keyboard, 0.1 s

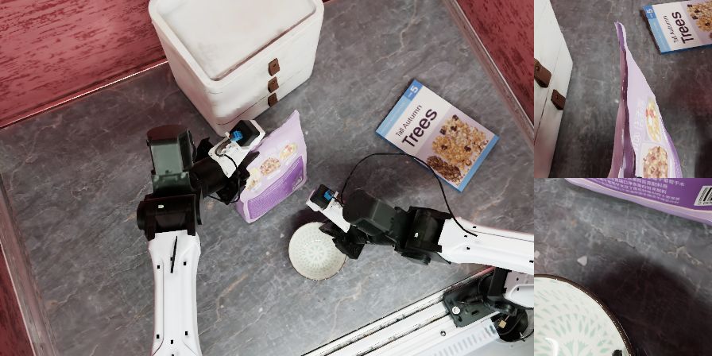R 131 959 144, -57 81 14, 49 19 85, 8. L -21 803 249, 64 56 53, 64 -1 -77, 11. Camera 1018, 1 97 25, 100 -1 0

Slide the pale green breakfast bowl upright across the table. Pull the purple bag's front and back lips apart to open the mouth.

R> a7 s6 x8 L> d2 w1 e2 x11
